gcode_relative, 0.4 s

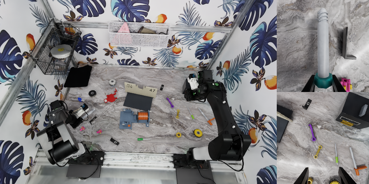R 330 -291 219, 42 8 -91, 18 -98 0, 49. L 224 389 48, 34 -17 -92, -65 -76 -9, 26. Camera -144 17 936, 56 0 -83, 3 -100 2

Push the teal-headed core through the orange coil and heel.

T1 G91 G1 X0.0 Y0.0 Z0.0 A0.0 B0.0 C0.0 S49.8
T2 G91 G1 X6.9 Y-39.6 Z9.0 A-0.8 B0.4 C-8.2 S12.4
